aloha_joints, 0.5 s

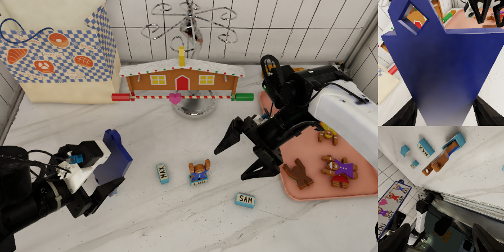R joints 16 103 87 -78 -47 37, 268 -96 178, -26 69 -68, -47 -70 -53, 81. L joints -19 41 38 -27 21 27, 236 157 226, 65 -60 -47, -75 -61 -25, 69. Camera 4 5 714, 56 -1 -83, -1 -100 1
[-0.338, 0.710, 0.661, -0.471, 0.359, 0.478, 0.74, 0.287, 1.799, 1.519, -1.367, -0.818, 0.651, 0.87]

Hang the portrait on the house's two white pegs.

[-0.497, 0.789, 0.520, 0.202, 0.435, 0.592, 0.31, 0.280, 1.725, 1.469, -1.236, -1.005, 0.744, 0.89]
